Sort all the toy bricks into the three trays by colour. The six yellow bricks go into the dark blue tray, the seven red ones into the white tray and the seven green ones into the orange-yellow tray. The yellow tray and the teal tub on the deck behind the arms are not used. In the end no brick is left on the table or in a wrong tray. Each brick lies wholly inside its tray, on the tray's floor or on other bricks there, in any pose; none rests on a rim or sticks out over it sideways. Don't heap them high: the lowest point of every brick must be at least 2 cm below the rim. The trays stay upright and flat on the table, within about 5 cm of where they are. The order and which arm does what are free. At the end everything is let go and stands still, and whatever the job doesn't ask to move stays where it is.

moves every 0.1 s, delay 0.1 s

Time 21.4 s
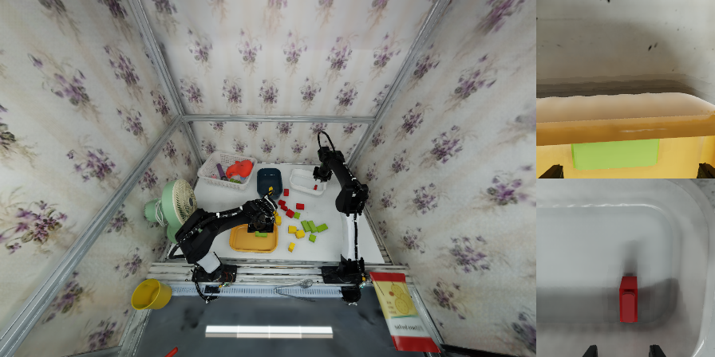C549 R582689413503598520594504467027 L498694340513598513599487503073

L507458518501476507491
L508480521500475510489
L510492526500475510494
L512499529502475509492
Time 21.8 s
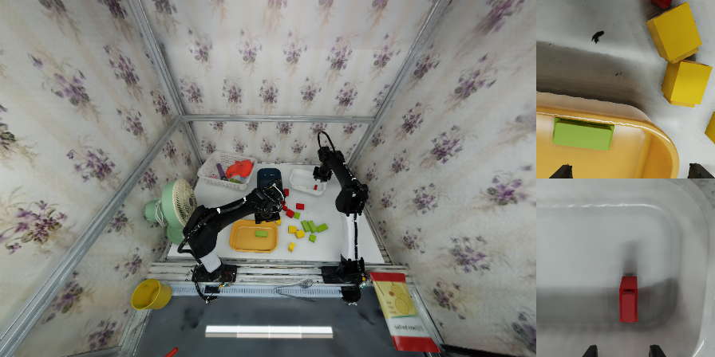C549 R582689413503598520594504467027 L504689346505599515597492522062

L514501531503475508494
L515503532504477507491
L514504530505479507493
L508502521504484506500
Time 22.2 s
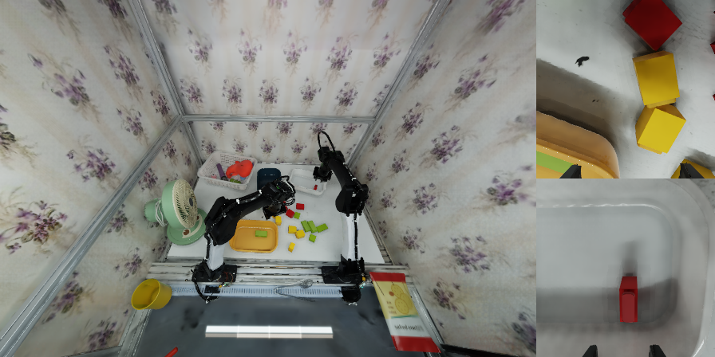C549 R582689413503598520594504467027 L511692356496599516590497543051

L505501517504487505500
L503500515504489505500
L502498513503491504500
L501501511503493504500
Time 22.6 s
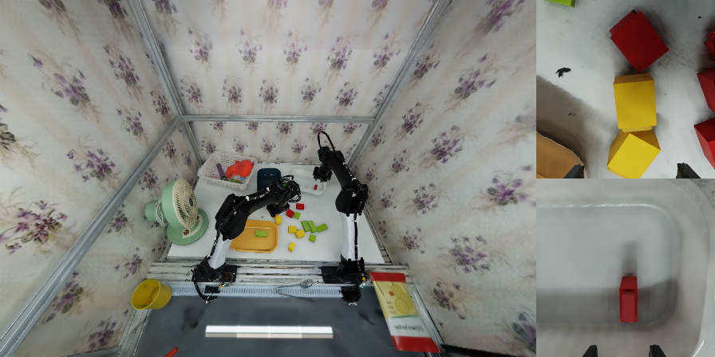C549 R582689413503598520594504467027 L514695360491598517585498553051

L498502508502494504500
L498501507502495504500
L498502506502497504500
L497502506502498503500
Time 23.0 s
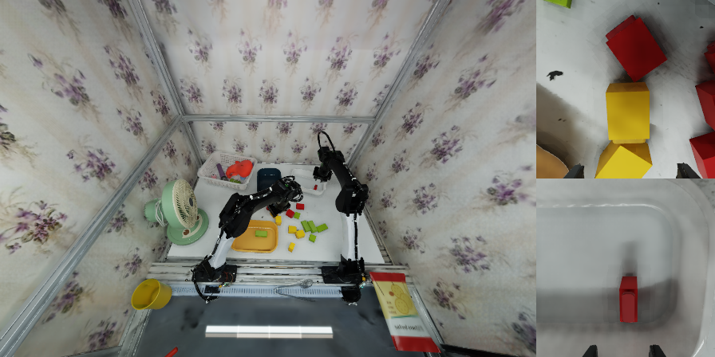C549 R582689413503598520594504467027 L514697361489598517582500557051

L497501505502499503500
L496502506502499503500
L496505505502499503500
L496505505502499503500
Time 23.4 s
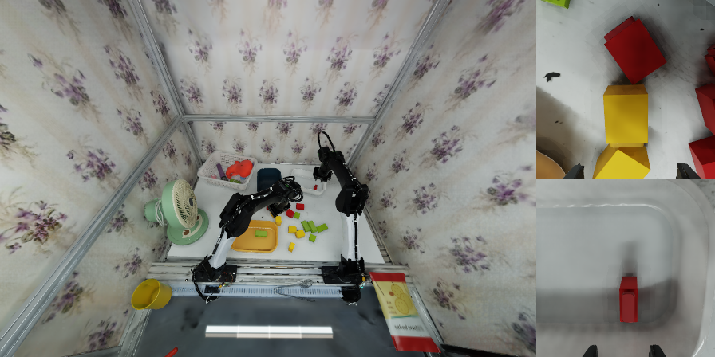C549 R582689413503598520594504467027 L514698362489598517582499557051

L496504503501499504500
L496502503501499504500
L495501503501500503500
L495499504502500503500
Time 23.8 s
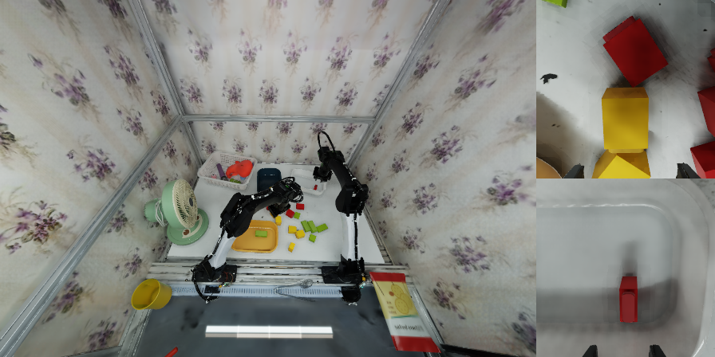C549 R582689413503598520594504467027 L514699362488598517582500558051

L496498503502500503500
L497498502501500503500
L497498502
L498498501
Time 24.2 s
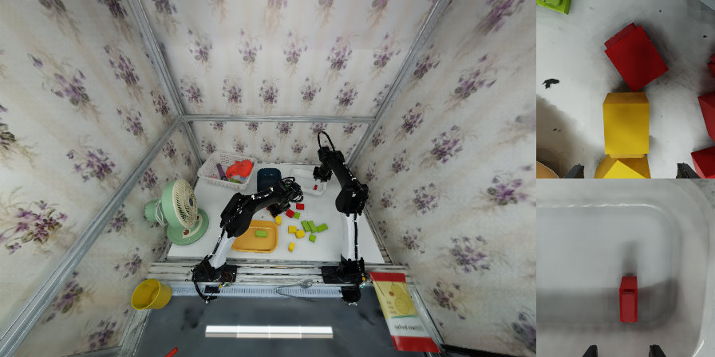C549 R582689413503598520594504467027 L513700363486597518582501558051

L500498501
L501497500
hold
hold
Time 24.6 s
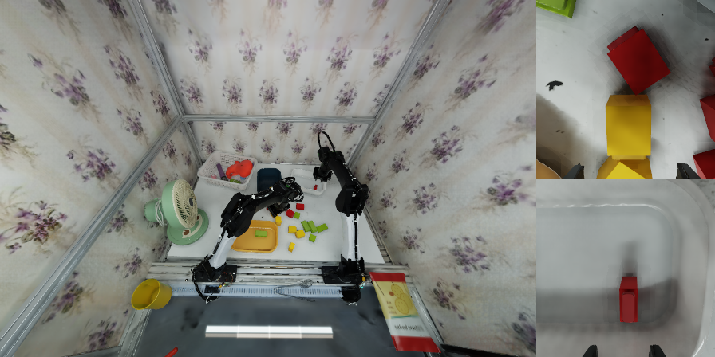C549 R582689413503598520594504467027 L513699363486597518582501558051

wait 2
L499509502
L497517504
L496522504
L495524503
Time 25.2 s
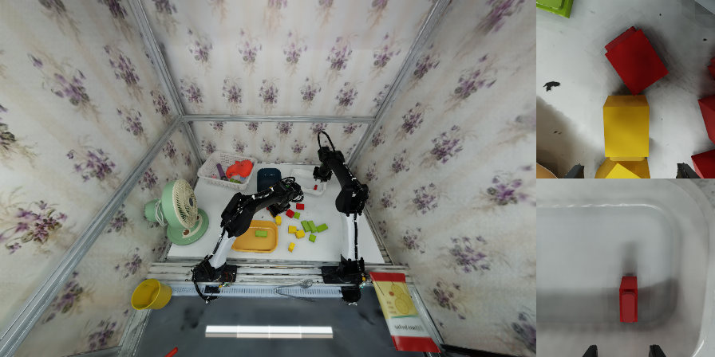C549 R582689413503598520594504467027 L513701363486597518582501558051

L495521505
L496517506
L496515506
L495515505501500500500
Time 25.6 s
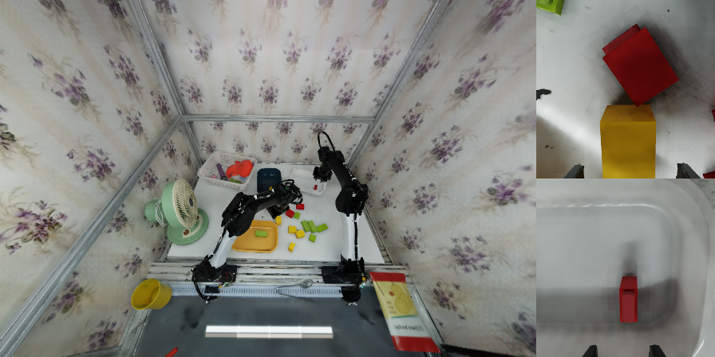C549 R582689413503598520594504467027 L513705364486597518582501558051

L495513504
L495513504
L495513504
L494512504
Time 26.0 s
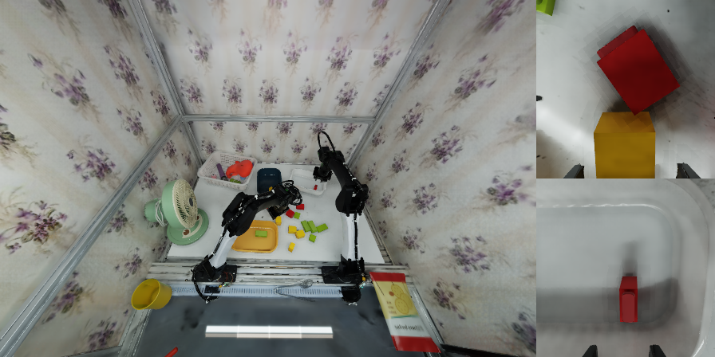C549 R582689413503598520594504467027 L513708364486597519582500558051

L494510503
L494508503
L494507502
L494506502
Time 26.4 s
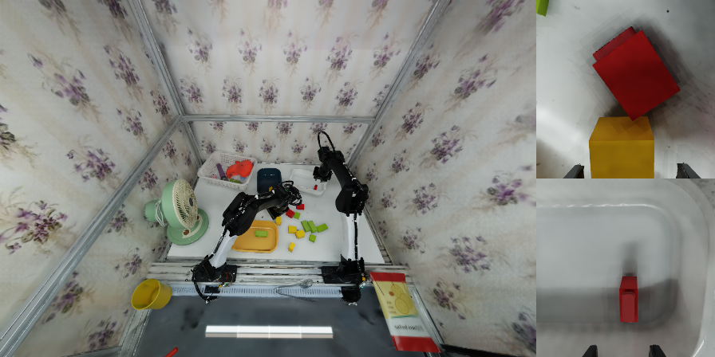C549 R582689413503598520594504467027 L513709364486597519582500558051

L494506501
L495505501
L497503501
hold
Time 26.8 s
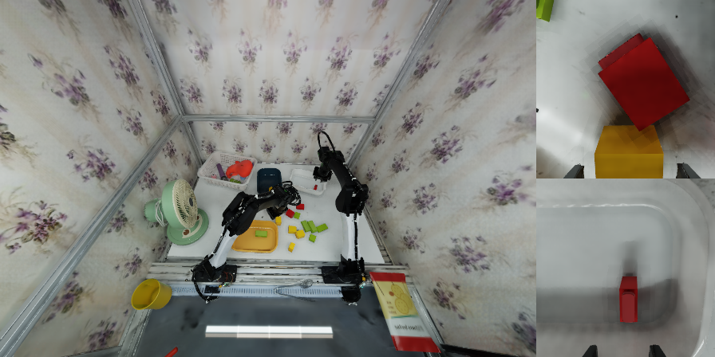C549 R582689413503598520594504467027 L511710365485597519582501558051

hold
hold
hold
hold
L500498500500500499460
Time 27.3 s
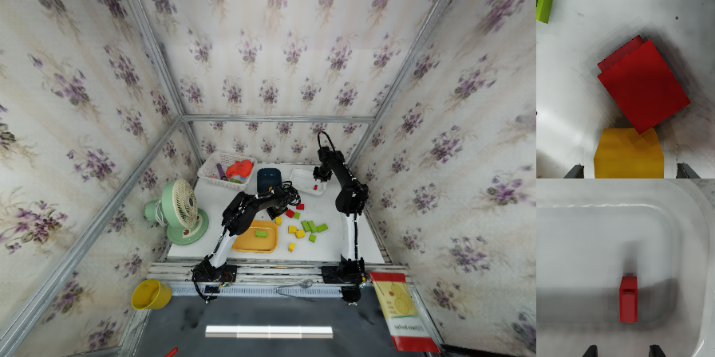C549 R582689413503598520594504467027 L512710365486597519582501558051

R500500501 L500497500501500499460
L501481501502501498469
L502466502503501497470
L502455502503502497470
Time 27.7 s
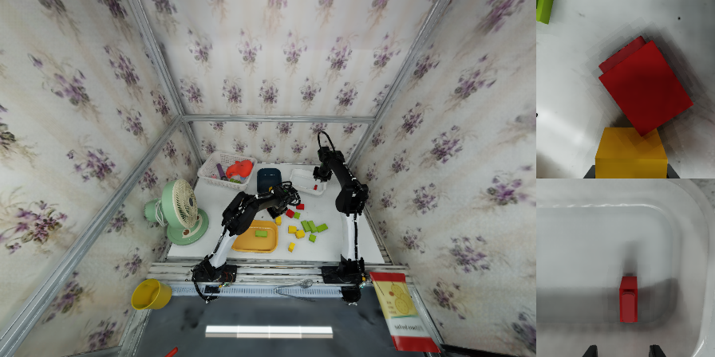C549 R582689413503598520594504467027 L511711365485597519582502557031

L503442508505506495470
L503433513507510494490
R500503499 L501434514507512495490
R500503499 L500441520507514496490
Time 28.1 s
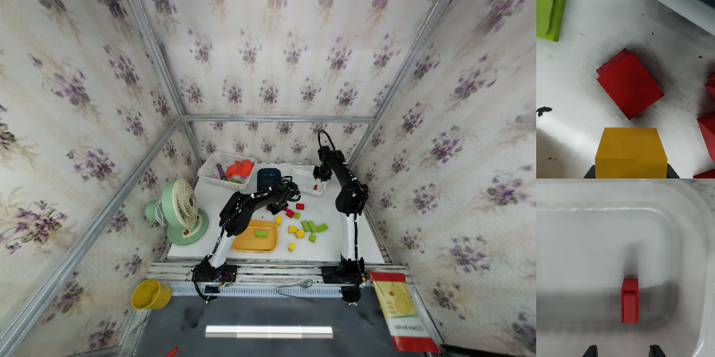C549 R582688414503598521594504467027 L512696369490597524586496550031

R500503499 L500448525506515497490
R500503499 L499457532507517497490
R500503499 L500464536507517497490
R500503499 L501476537506519498490
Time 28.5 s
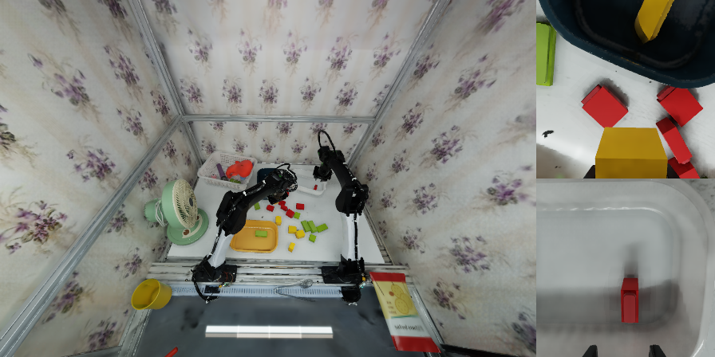C549 R582688414503598521594504467027 L511684380496595532592491538031

R500503499 L505484539506519498490
R500503499 L508491540506520498490
R500503499 L510493541507521498490
R500503499 L511491544508521497490
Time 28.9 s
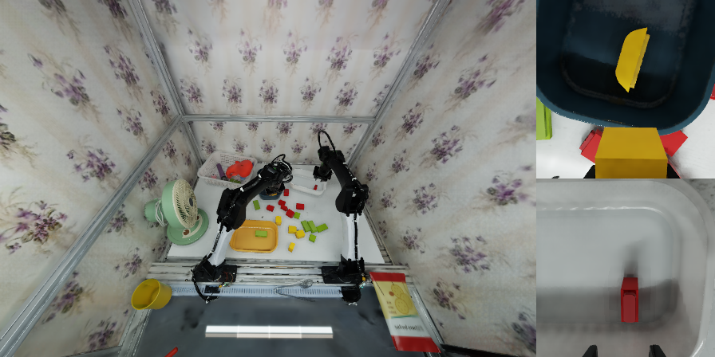C549 R582688414503598521594504467027 L509684390499594535597492524031

R500503499 L512487546510521496490
R500503499 L513486547511521496490
R500503499 L513486546511520496490
R500503499 L514486547512520496490
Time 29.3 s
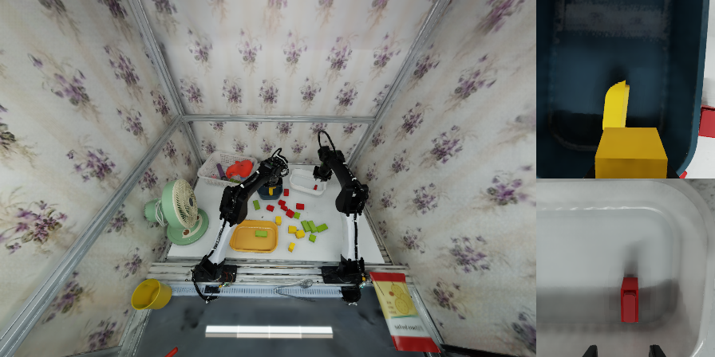C549 R582688414503598521594504467027 L509684404505591540599491507031

R500503499 L514486547513520496490
R500503499 L513493543513519496490
R500502500 L513500541513518496490
L514511533511517497490
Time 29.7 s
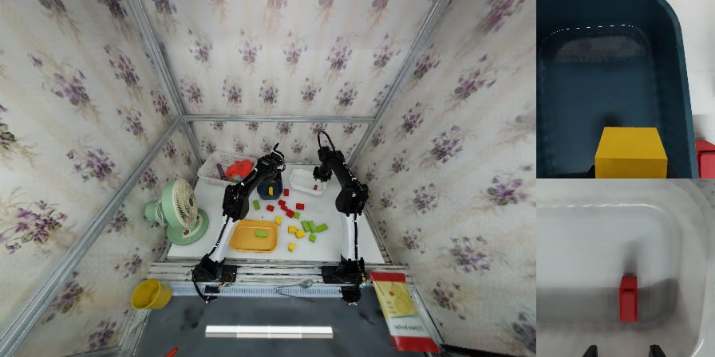C549 R582689413503598520594503467027 L509686417512587547599492489031

L516520528509516498490
L516527522508515498490
L516531519508514498490
L515531515507511497490
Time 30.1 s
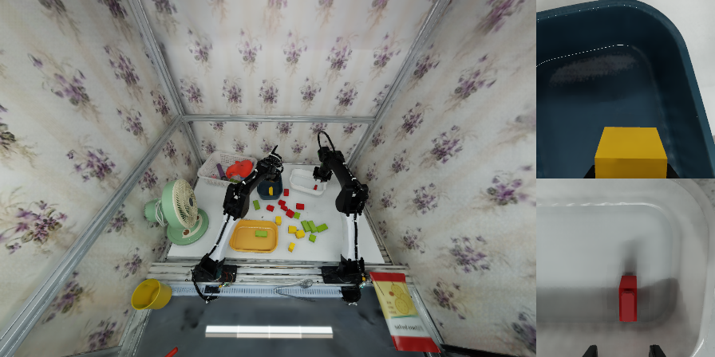C549 R582689413503598520594503467027 L510697421515587547597496478031

L514527515507509496490
L514518514507506494490
L513511513507504494490
L513502512506503494514
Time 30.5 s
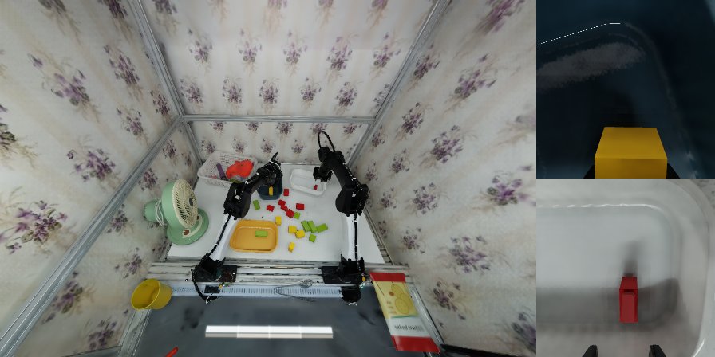C549 R582689413503598520594504467027 L510708421516587548596497473031

L513497512506503494513
R495497493500495499506 L511479510506503494512
R491495486499491498506 L510464507507503493500
R486491479498487497500 L510450506507502493500
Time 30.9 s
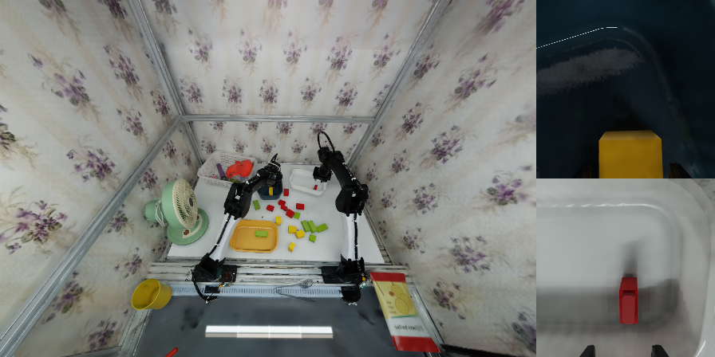C549 R582693412504599517595502468032 L511708422517586549596497472042

R486479485502488498500 L510449506507502493500
R482469482504483498511 L502440498505502494500
R481468476504479497511 L495433490503502494500
R486473479503483498506 L496437491503502494500
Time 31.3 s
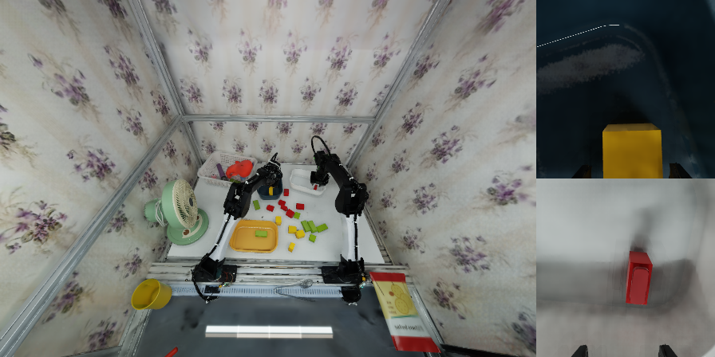C549 R576693404504599513599498485043 L508702420516587547596497472042

R483477478503481498506 L491442486502502495500
R482480477502478498506 L487454480498502497500
R480483470500474497500 L483462472494503499500
R477480470501472497500 L480463470493503499500
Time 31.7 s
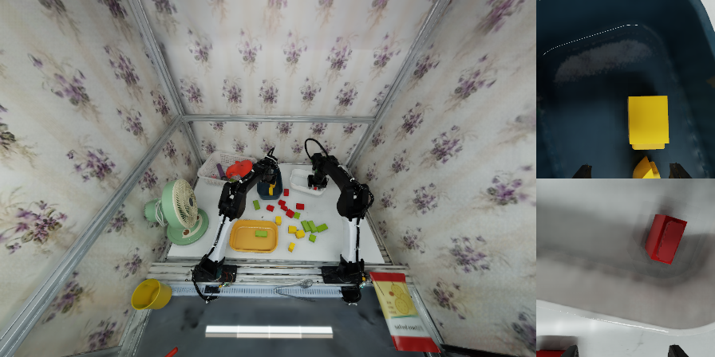C549 R572693398504599510600496502048 L503694416515589544596497473042

R477480470502471498500 L478464468493502499500
R478481470501471498500 L477465467493502499500
R479482470501471499500 L478466467492502499500
R479483471500471499500 L478468467492503499500
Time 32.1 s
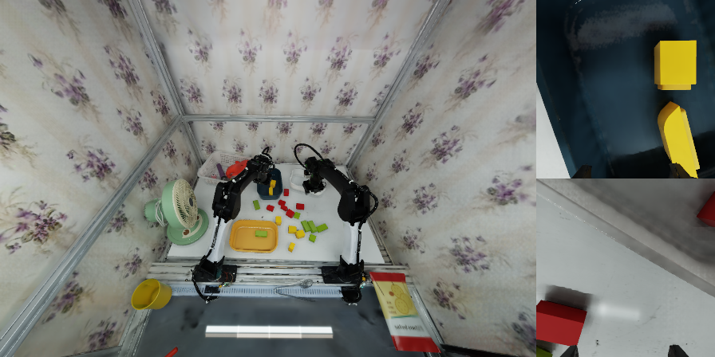C549 R564692389504600508595494529048 L493689407510594534597499474042

R479485469500471499500 L478471466491503499500
R478486468500471500500 L477472464491503500500
R479487466499471501500 L477472464491502500500
R478487467499471501500 L477472464491502500500
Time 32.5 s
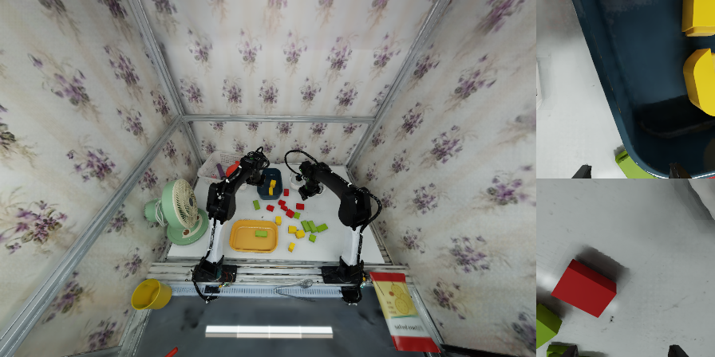C549 R558692379505600505584493555048 L484686398506597522596501474042

R477489467499471502500 L477475463490502500500
R476491465499471502500 L476478463490502500500
R483490474499479503500 L486481472493502498500
R484492477500481503500 L488483474494502498500
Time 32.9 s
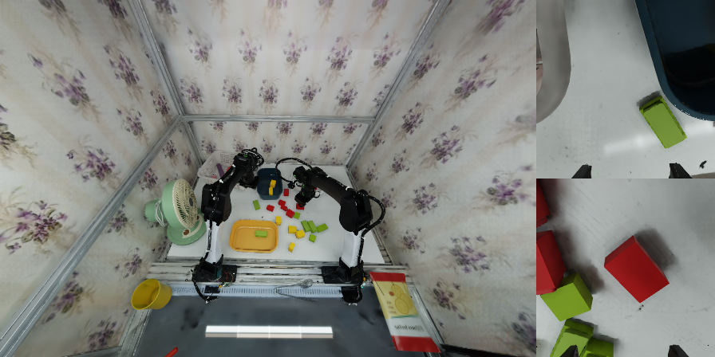C549 R551693371505600503566495575048 L474684390501599511597502474042

R486493479500483504500 L490483477495502498500
R486495477499484503500 L490482477496501498500
R486496480500485504500 L491481479497501497500
R488496484500487504500 L493481482498501497500
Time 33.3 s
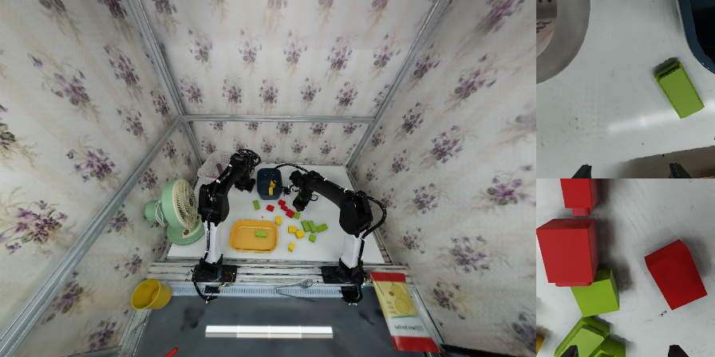C549 R547696366505600501555496584048 L469683384498600503596502473042

R492496488500489504500 L496482485499501497500
R494495492501492504500 L498483487500501497500
R495496493501493504500 L499484488500501497500
R496497493501494504500 L498483489500500497500
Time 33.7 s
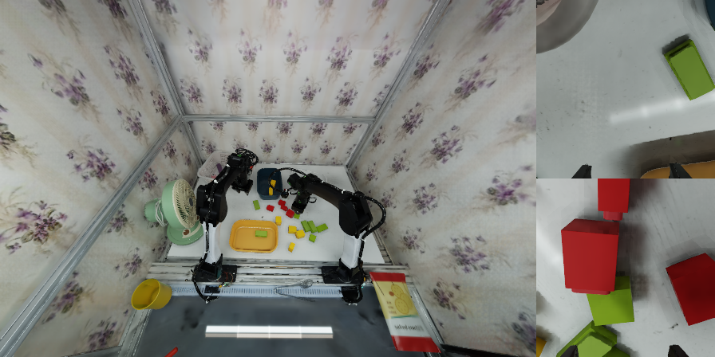C549 R547699365504600501548497587048 L467683381497600499596502473042

R495497494501495504500 L498483489501500497500
R495497494501497504500 L498483489501500497500
R495494495501497504500 L500483491502500496500
R495492494500498503500 L502483494503500496500
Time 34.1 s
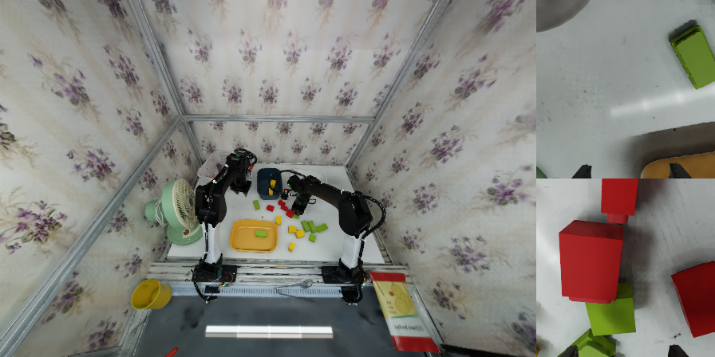C549 R547701365504600502547497588048 L465683379497600497596502473042

R495490494500498503500 L503484495503500496500
R496490494500498503500 L504484496503501496500
R496490493500498503500 L504484496503500496500
R496490493500498503500 L504484496503500496500
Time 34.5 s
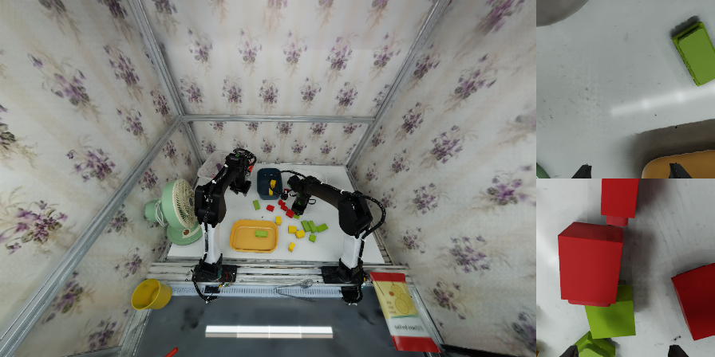C549 R546701365503600502547497588048 L464682379497600497596502472042

R497490494500498503500 L504486497503500496500
R498491495 L504491498502500497500
R501495496 L503497499
R502499496 L502501500
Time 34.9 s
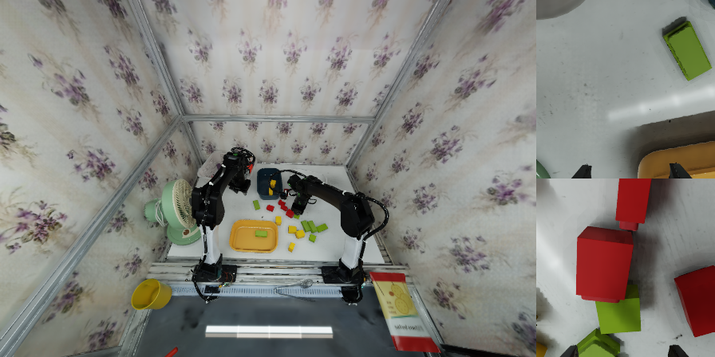C549 R545698364500600503545497589048 L465678378500600500596500472042

R502502497 L501502501
R502501499 L501502501
hold
hold
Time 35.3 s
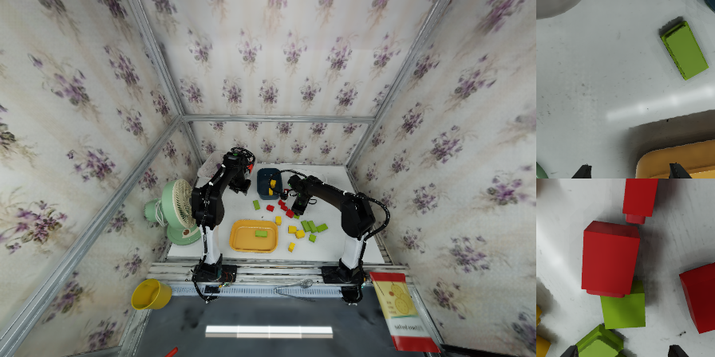C549 R545699363500600502545498589048 L465678378500600500596499472042

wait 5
R500510500
R500518500499500499500
R500524499
R499523501
R498523502
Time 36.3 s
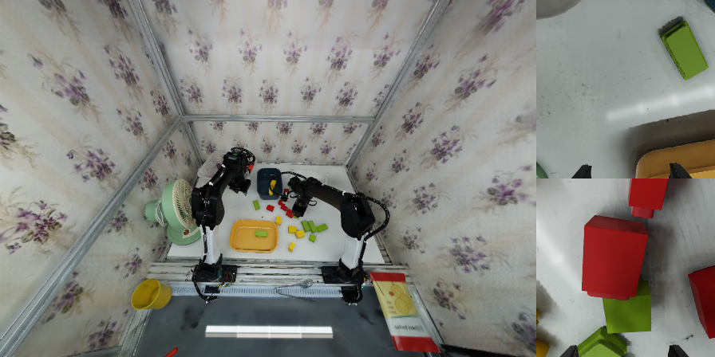C549 R546703362501600501545499589048 L465678378500600500596499472042

R498522503499500500500
R498522503
R498522502
R499519501
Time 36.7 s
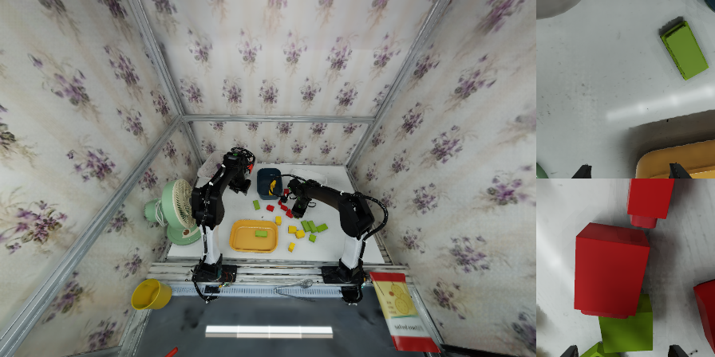C549 R546706362500600501545499589048 L465678378500600499596499472042

R499519501
R499519501
R499518500
R499516500
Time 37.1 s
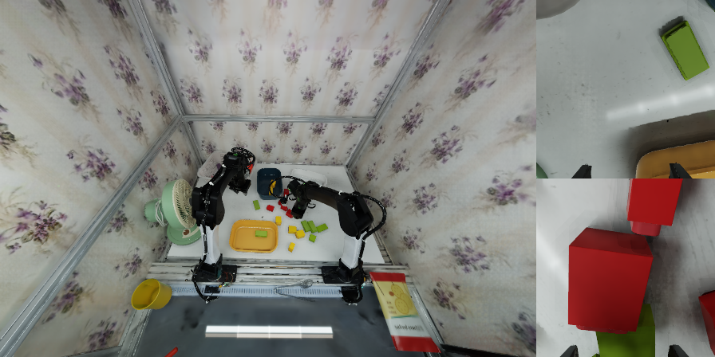C549 R546708362500600502545498589048 L465678378500600499596499472042

R499513500
R500512500
R500512500497500499500
R500512500497500499500
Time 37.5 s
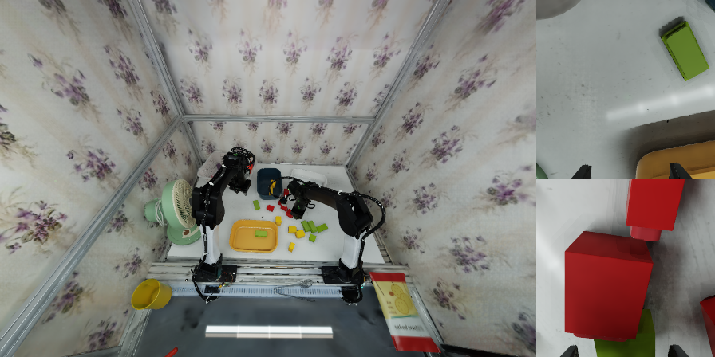C549 R545709362500600502545498589048 L465678378500600499596499472042

R500510499
R499505501
hold
hold
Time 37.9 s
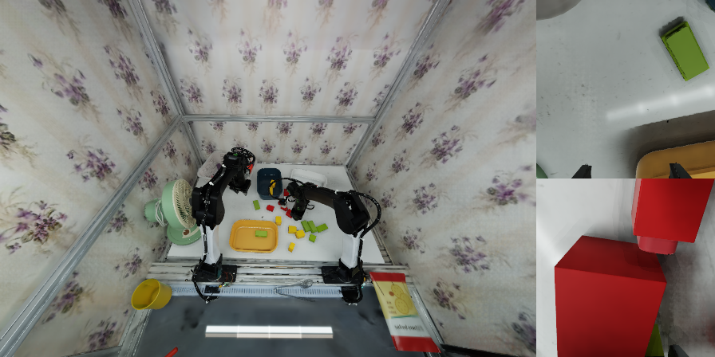C549 R545711362501600499544500590048 L465678378500600499596499472042

hold
hold
R499498501501500500460 L487499503
R499496501501500500460 L475499505
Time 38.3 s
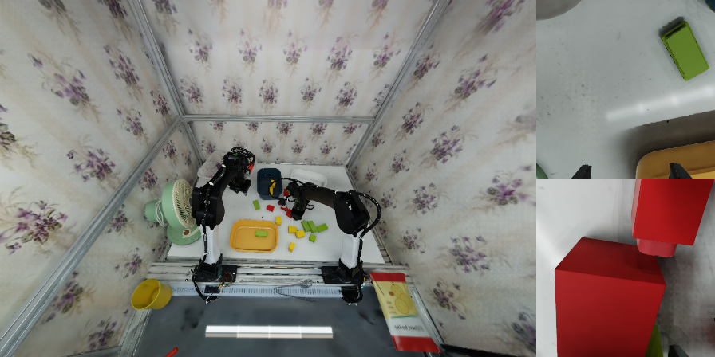C549 R545711362501600499544500590031 L465678378500600499596499472042

R499481501502501501470 L472499505
R499466502503502501470 L473499504
R498456502504502502470 L482500502
R494447499504509502490 L487500501
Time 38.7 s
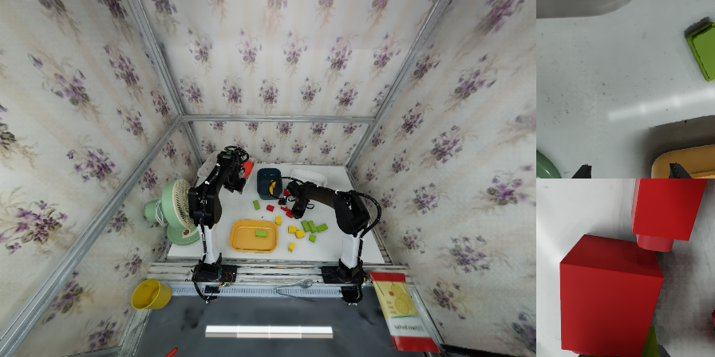C549 R545708363501600499544500590031 L458678380501600500597499474042

R491443493503515502490 L487500502
R491450490502516501490 L488500501
R486458483500519501490 L488500501
R483464478499522500490 L489500501
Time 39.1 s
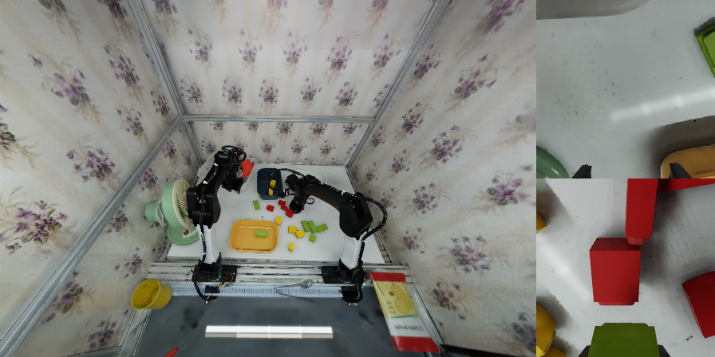C549 R540694362499600502556499583031 L455678381501600500596499473042

R475470475499526500490 L491500501
R470474474500528501490 L493500500
R469482474500530501490 L495500499
R469489476499531501490 L496501499
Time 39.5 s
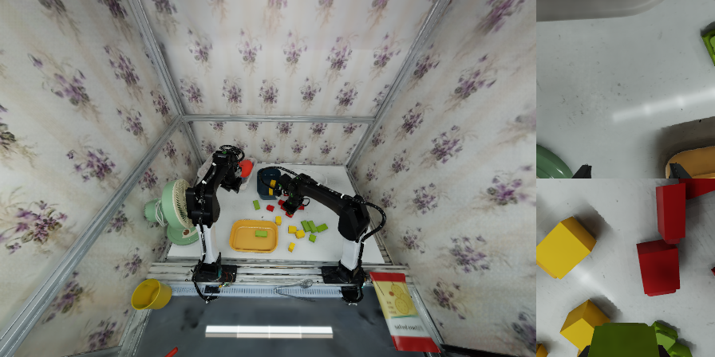C549 R530689355499600502570499571031 L454678381501600500596499473042

R468492478499532500490 L496501498
R467496479499532500490 L496500499
R467497479499532500490 L496500499
R468497478499532500490 L498500498
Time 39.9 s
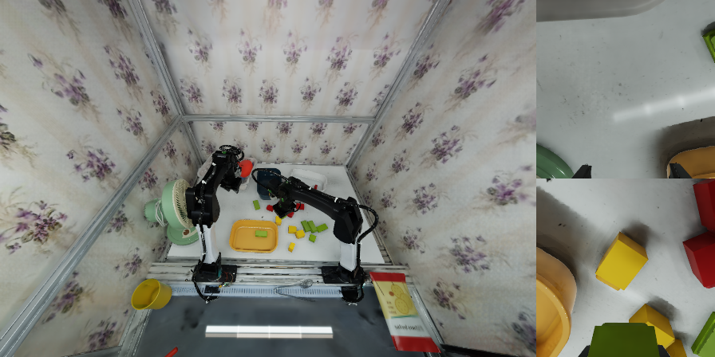C549 R518688348498600502586501551031 L453678381501600500596499473042

R467497480499532500490 L499500498
R467499480499531500490
R468506481499530499490
R470512481499528498490
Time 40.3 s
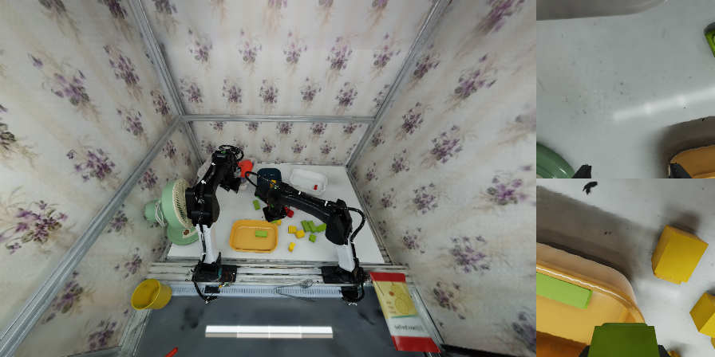C549 R506689341497600501596502527031 L453678381501600500596499472042

R474520484499527497490
R477526487499525497490
R484530492500521498490
R488532498501517499490
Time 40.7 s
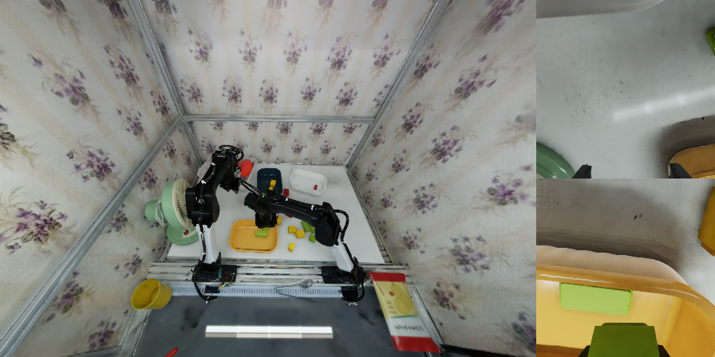C549 R499698336502600497600499507031 L453678381501600500596499472042

R493527501502512500490
R497524502502508500490
R499517501502505500514
R499511501502504500513
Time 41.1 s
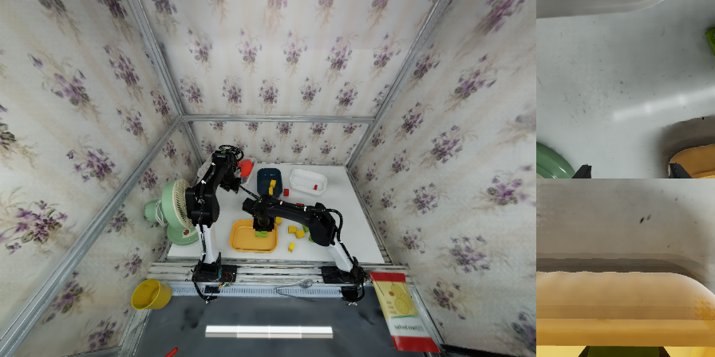C549 R497705336501600498600499498036 L453678381501600500596499472042

R499491502503503501512
R500474502503503501500
R500460502504502502500
R500461502504502502500
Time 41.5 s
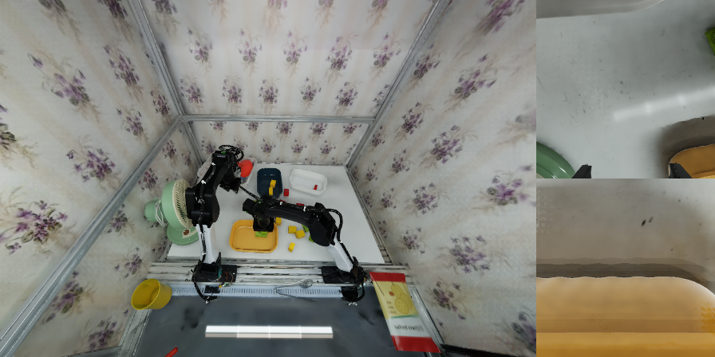C549 R496703336500600498600500497042 L453678381501600500596499472042

R505457507507505500500
R511452512510508498500
R511450515512509498500
R513460525514511497500
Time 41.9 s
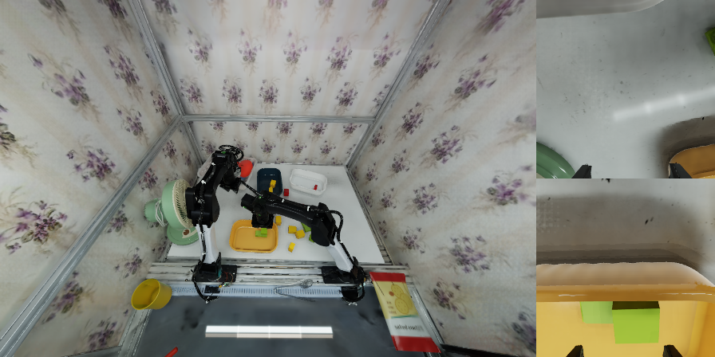C549 R495693338499600502600501494042 L453678381501600500596499472042

R516471533515512496500
R516483540516513495506
R516493547517514495506
R516504550516514494507
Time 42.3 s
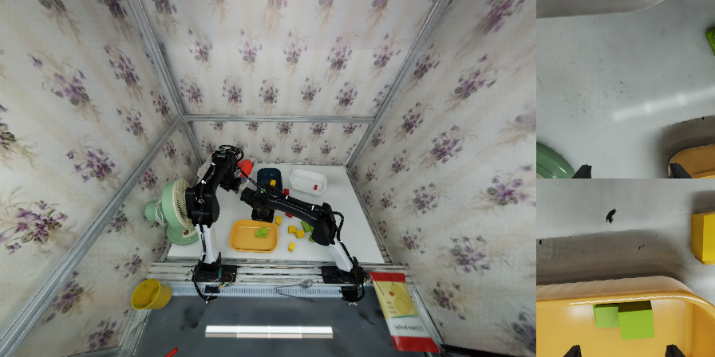C549 R498688348502599515599501484049 L453678381501600500596499472042

R514512549516513493500
R510514548516512495507
R507511546516511496505
R505505538514510498500
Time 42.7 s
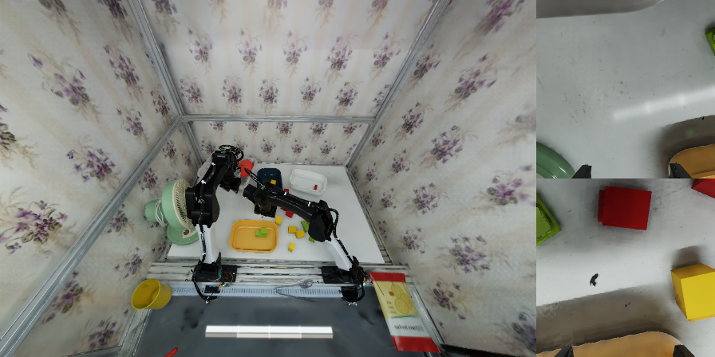C549 R501693358509597522597497475056 L453678381501600500596499472042

R504502534512509498500
R504501530511507499500
R504499525510506499500
R506501521509506498500
